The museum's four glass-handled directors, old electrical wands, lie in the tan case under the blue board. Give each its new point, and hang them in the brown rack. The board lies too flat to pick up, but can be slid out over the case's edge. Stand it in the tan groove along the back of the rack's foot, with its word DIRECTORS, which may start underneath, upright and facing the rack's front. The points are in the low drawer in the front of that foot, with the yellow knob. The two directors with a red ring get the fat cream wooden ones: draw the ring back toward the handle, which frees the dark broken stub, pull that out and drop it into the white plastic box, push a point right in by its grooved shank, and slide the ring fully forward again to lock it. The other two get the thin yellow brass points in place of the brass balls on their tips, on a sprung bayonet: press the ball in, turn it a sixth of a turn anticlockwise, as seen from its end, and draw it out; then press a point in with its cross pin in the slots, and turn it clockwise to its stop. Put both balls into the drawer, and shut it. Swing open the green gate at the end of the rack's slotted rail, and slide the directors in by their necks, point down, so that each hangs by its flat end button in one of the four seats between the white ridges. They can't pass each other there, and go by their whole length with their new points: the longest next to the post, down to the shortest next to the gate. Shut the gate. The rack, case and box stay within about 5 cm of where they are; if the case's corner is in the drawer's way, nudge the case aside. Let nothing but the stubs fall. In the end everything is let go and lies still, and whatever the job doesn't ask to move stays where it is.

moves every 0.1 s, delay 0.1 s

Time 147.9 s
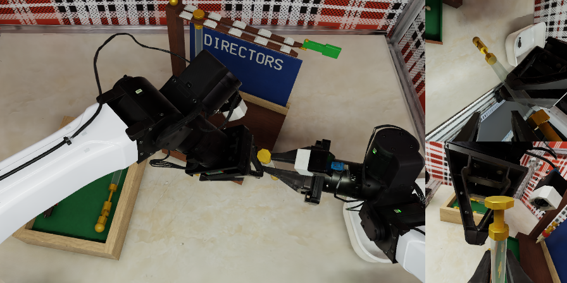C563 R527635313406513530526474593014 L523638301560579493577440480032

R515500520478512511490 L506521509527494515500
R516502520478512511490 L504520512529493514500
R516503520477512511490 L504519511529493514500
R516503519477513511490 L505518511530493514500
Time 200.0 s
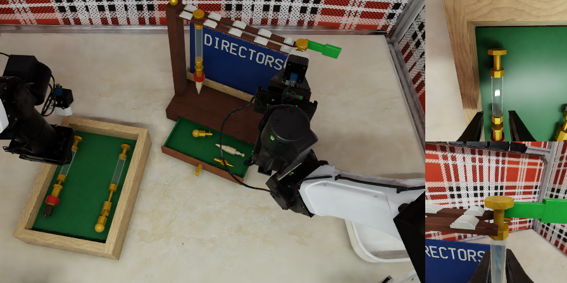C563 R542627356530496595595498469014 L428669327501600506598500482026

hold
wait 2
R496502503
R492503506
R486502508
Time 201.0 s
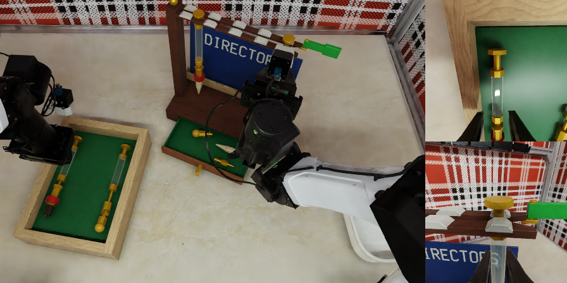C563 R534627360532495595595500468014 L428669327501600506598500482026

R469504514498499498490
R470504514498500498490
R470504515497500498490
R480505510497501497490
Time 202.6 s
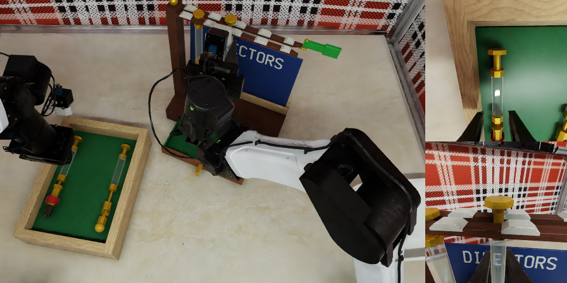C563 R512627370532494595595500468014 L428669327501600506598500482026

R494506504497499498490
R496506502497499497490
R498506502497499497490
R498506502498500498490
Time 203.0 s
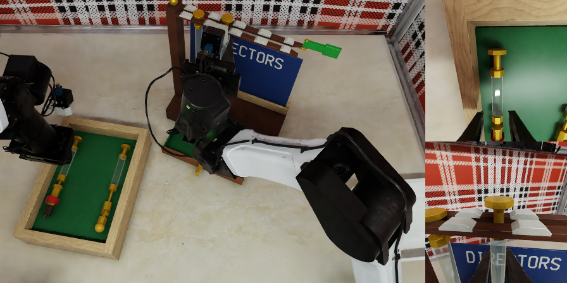C563 R511627370531494595595500468014 L428669327501600506598500482026

R498506502498500498490
R498506502498499498490
R499506501498499498490
R499505501498499498490
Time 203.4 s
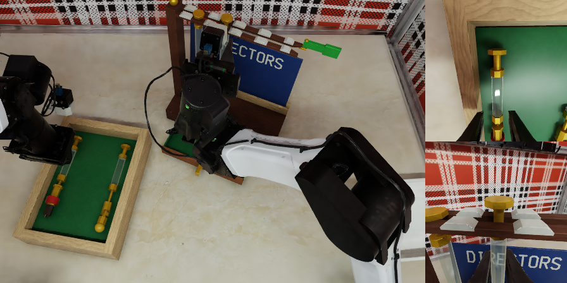C563 R511627370532495595595499468014 L428669327501600506598500482026

R499504501
R500504501
R500503501
R500502501
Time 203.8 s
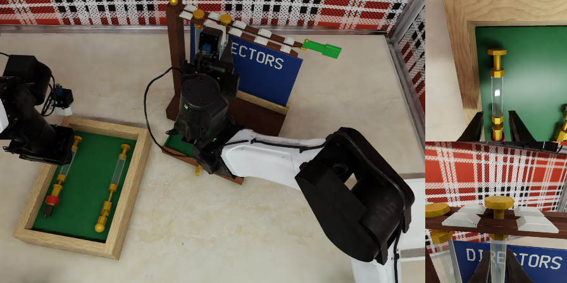C563 R511628370531495595595498469014 L428669327501600506598500482026

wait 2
R500504500 L501507500
R500505499 L501512500
R500505499 L501512500
R501506499 L501512502
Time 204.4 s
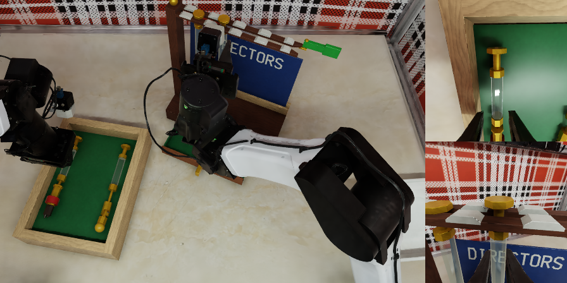C563 R510628371530496595595497470014 L428671326501600506598500482026

R502507499 L501511504
R502507499 L500513504
R502507498 L500513503
R503506498 L500514503
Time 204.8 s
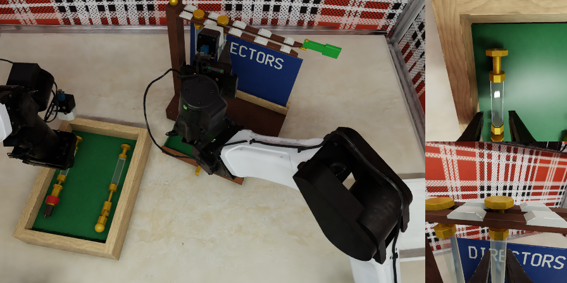C563 R510629371530496595595497470014 L428673326501600508598501482026

R503505498 L501515502
R503504498 L500516502
R503504498 L500513501
R503503498 L500511501
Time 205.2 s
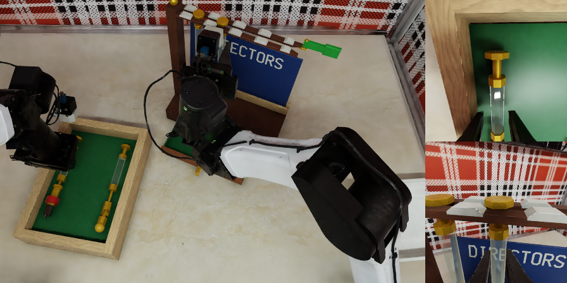C563 R510630371530496595595497470014 L428675326501600508598501481026

R503503499500502500519 L500508501
R502503499500502500519 L500508500
R502502500499501500516 L500508499497499500500
R501502500 L500508499497499500500
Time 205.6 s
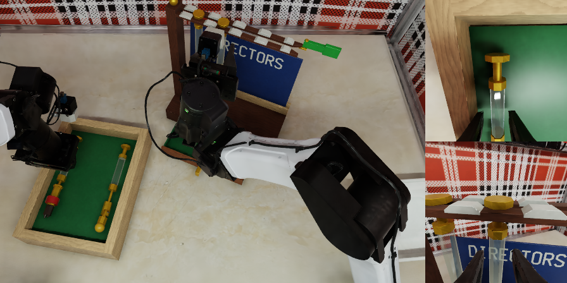C563 R510630371530495595595498470032 L428675327501600508598501481026

L500507499
L500503500
hold
hold
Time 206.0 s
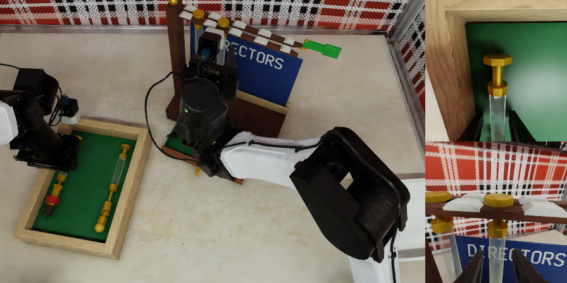C563 R510630371530495595595498470032 L428677327501600506598500482026

hold
hold
R501498499
R501497499
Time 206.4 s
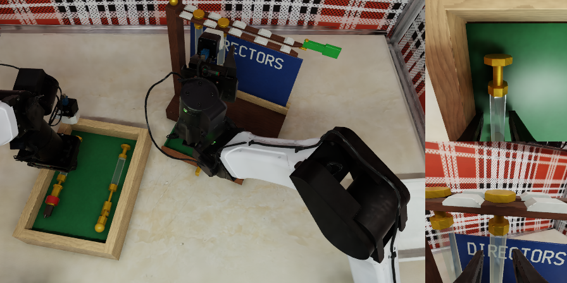C563 R510631371530496595595497470032 L428677327501600506598500482026

R501497500
R500496500
R500496500
R500496500
R500496500
R500496500
R500496500
R500497500
R500496499
R500497500
R500497500
R501497500
R500497500
R500497500
R500497500
R500497500
R500497500
R500497500
R500498500
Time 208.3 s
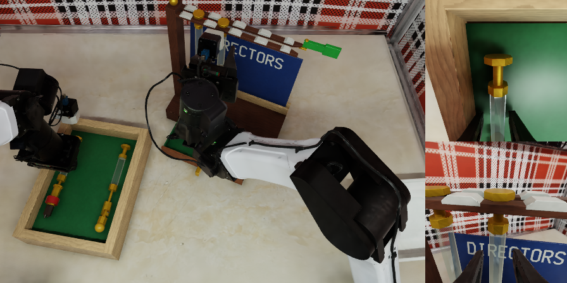C563 R510631370530496595595497470032 L428677327501600506598500482026

hold
hold
hold
R496500488 L500500501500500500474
R492500477 L500500501500500500474
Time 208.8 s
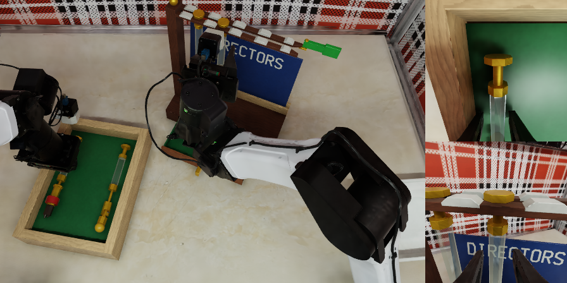C563 R510631370530496595595497470032 L428677327501600506598500482020

R490503469498500501500 L500500501500500500488
R488507467494498502500 L500500500500500500488
R491511472489497504500 L500489500500500500488
R495515477485497506500 L500478500
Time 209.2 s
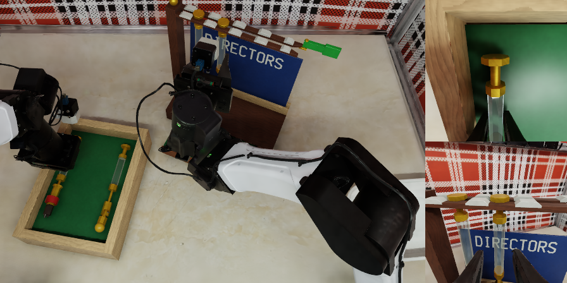C563 R506628362528498596596501472032 L428677327501600506598500482014

R497521481480496507500 L504464500499500498490
R495527482477494507500 L508456499498500496490
R495527487481495504500 L507464496498500496490
R494528486480494505500 L520471492494501490490
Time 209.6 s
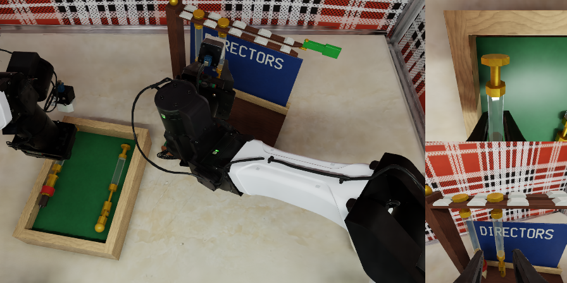C563 R506626357524513596596509475032 L428668330502600506598499482014

R493529484478493506500 L533477488489502485490
R494525487481494504500 L530482490490502486490
R494520484481494506500 L536486490489502483490
R494520482479493507500 L540488487486501480490
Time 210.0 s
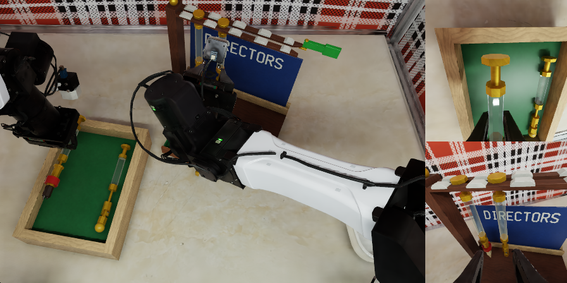C563 R504630354517530594597513479032 L435661330512599501598488481014

R493520480476492509500 L546486487484500476490
R493519479475491511500 L550485488485499474490
R494519477474492511500 L550484486484497473490
R494521476473492511500 L550483485483497472490
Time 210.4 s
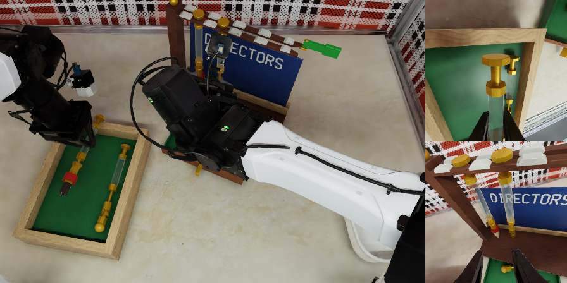C563 R500631349502550586596522484032 L447659330533594488592465484014

R495522475473493510500 L551483486483496471490
R496522474473493510500 L551482486484496471490
R495521471473493510500 L552483487484496470490
R493518470473494510500 L553482489484495470490
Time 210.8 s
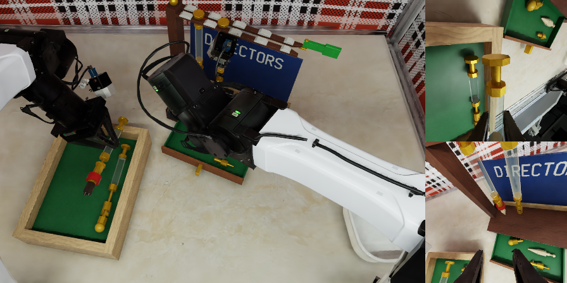C563 R498634344491566574594530485032 L458657328552583479583445492014

R491516467473494510500 L555485493484495470490
R490516465473495510500 L556487495484495470490
R491517463474496508500 L555495500485495471490
R492517464476498506500 L553501505487494473490
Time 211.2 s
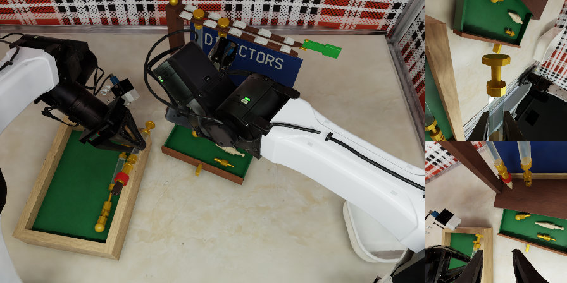C563 R494635335476580555590539482032 L474657327572562470566425504014

R492516465478498505500 L550506507488494475490
R489515460478500504500 L535501504491495481490
R486516454477500504500 L522496501494496486490
R485515455478501503500 L511490499496497490490
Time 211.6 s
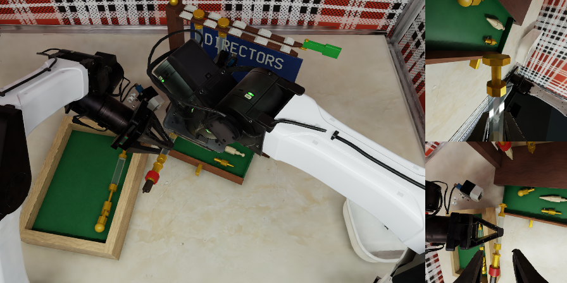C563 R491636326469586540587543475032 L485662329581550469555417512014

R485517457479501501500 L507489498496497491490
R488518462481502500500 L505490496496498492490
R490520467483502499500 L505490495496498493490
R491523471484501497500 L504491496497499494490
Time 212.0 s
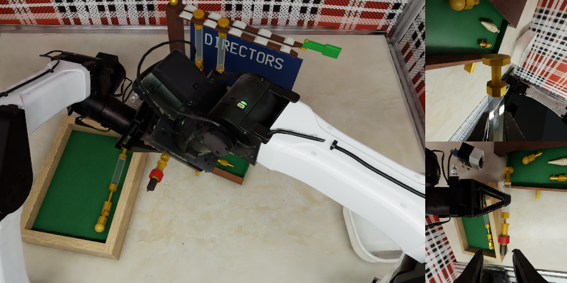C563 R487635316464589529584544469032 L486661330583547469552416513014

R495522479487501496500 L503492498498499496490
R496525486490500495500 L502493499
R497527491492500495500 L501495499
R496530493493500494500 L500496499
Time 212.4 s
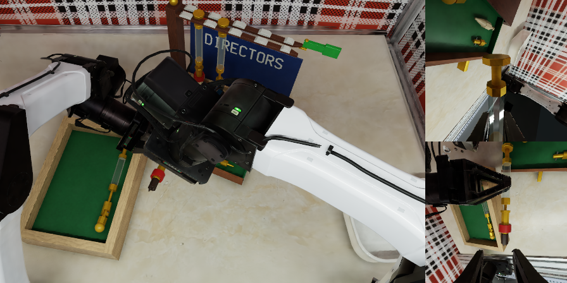C563 R485636311462590522582544464032 L487660329585542469548414516014

R496532493494499494500 L500497499
R495534493494499494500 L499498499
R496534494494499494500 L499498499
R496533494494499494500 L499498499
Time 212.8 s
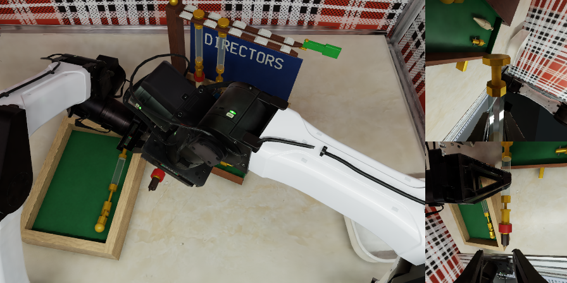C563 R484637311462590521582543463032 L487660329585542469548414516014

R497531495495499494500 L499498499
R499529494495499493500 L500498499
R500527494495499493500
R500526494495499493500
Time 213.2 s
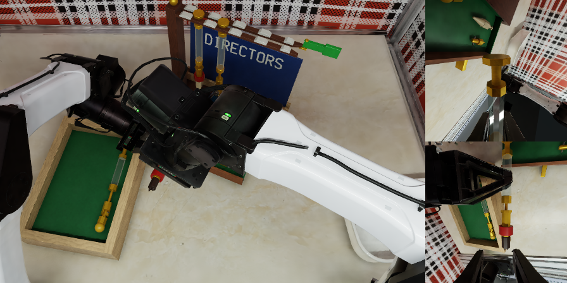C563 R483639310462590520582543463032 L487659329585542469548414516014

R501526495495499493500
R501526495495499493500
R502522495496499494500
R503515495497499496500
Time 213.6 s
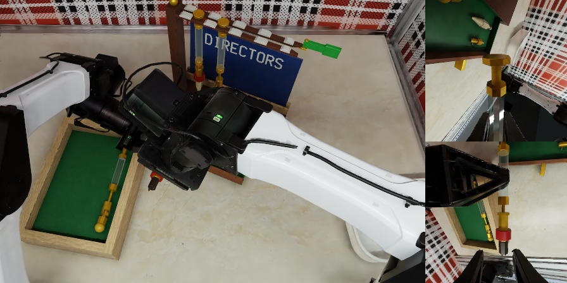C563 R482644310465592518584539462032 L487659329585542470548414516014

R503506497
R502501499
R501500499
hold
R497506501499499500500
R492512503498497501500
R490518504498497501500
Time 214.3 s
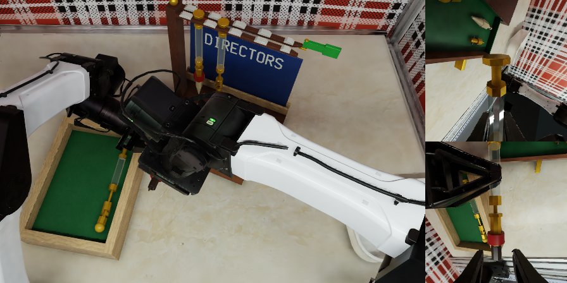C563 R482646309466593515585537461032 L487659329585542470548414516014

R489521506
R491518506
R491512507
R493508507
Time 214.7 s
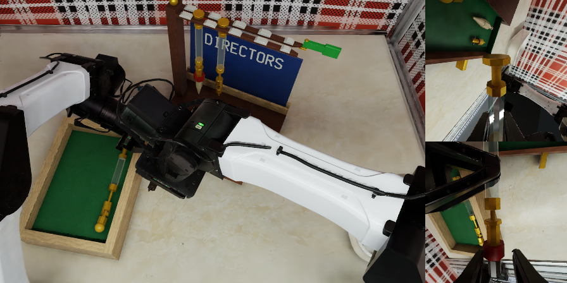C563 R480653309467594512585535461032 L487659329585543469549414516014

R495504506
R496501505
R497500505
R497500505
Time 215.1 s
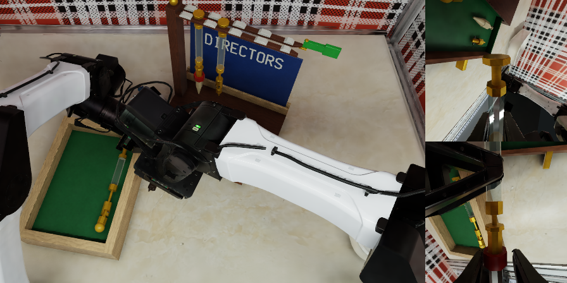C563 R480653309466593513585536462032 L487659329585543469549414516014

R498500504
R498500504501499501495
R499500503501500501495
R499501501500500500492
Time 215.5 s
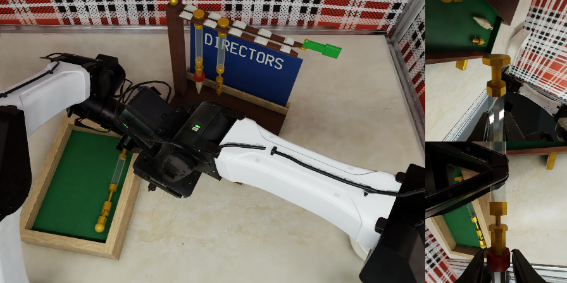C563 R479653310465593513585537463029 L487659329585543469549414516014

R500501501500500500492
R500501501500500500492
R499500501500500500492
R499500501500500500495
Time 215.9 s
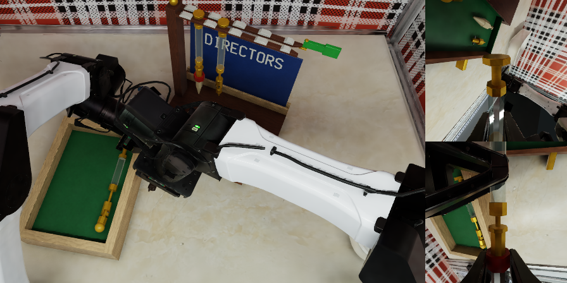C563 R479654310466593513585537463023 L487659329585543469549414516014

R499500501500500500495
R501502508500500500506
R503505514
R504507520
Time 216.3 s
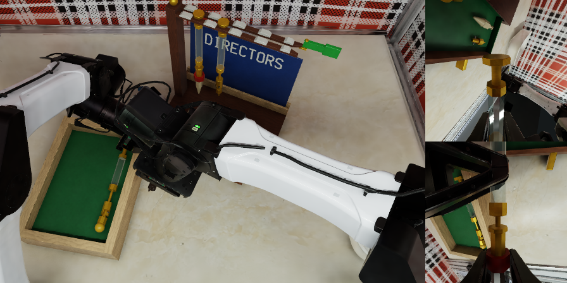C563 R479654311466593513585537463023 L487659329585543469549414516014

R505508523
R504507520
R503505515
R502504511
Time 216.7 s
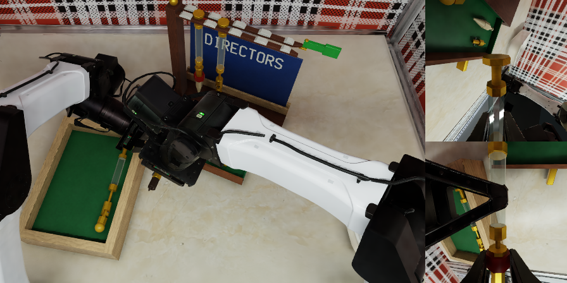C563 R480656315465593512585537463023 L487659329585543470549414516014

R503503510 L501499498
R503503510 L501499497
R503503510 L501499497
R503503510 L501499497
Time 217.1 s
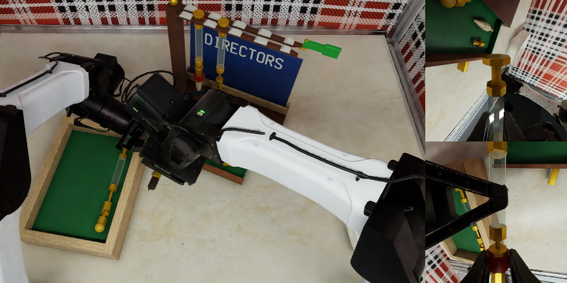C563 R480656315464593511585537463023 L487659330585543470549414515014

R503503510 L501499497
R502502507 L501499498
R501501503 L501499498
R501501504502501499514 L500499498
R501501504502502499514 L501499498
R502501504502502498509
R503499502 L498501506503499499490
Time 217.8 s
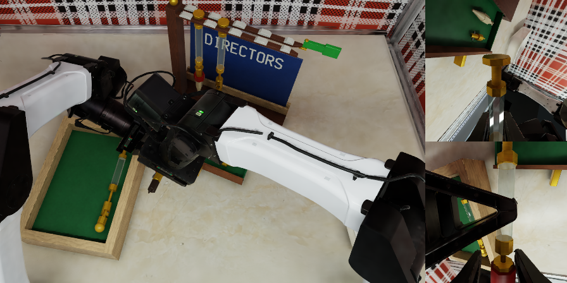C563 R480656316464593511585538464036 L488659327585542467549415518014

R503498502 L497502509504498499490
R503498501 L497502508504499499490
R500494493 L498502507503499500490
R498491484 L498502506
